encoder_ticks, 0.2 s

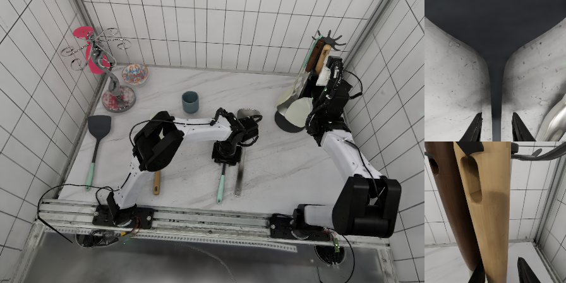R joints 0 74 50 21 5 -1, 436 -319 308, 99 -9 -5, -9 -100 2, 31. L joints -57 125 96 -62 1 -52, 224 -37 20, -2 1 -100, -10 -100 -1, 31. Camera -190 8 867, 51 1 -86, 6 -100 3
2050,2885,2615,2288,2108,2040,31,1402,3472,3139,1341,2057,1461,31

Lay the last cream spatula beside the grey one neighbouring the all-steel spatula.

1961,2892,2631,2304,1883,2035,23,1402,3472,3132,1345,2058,1462,32
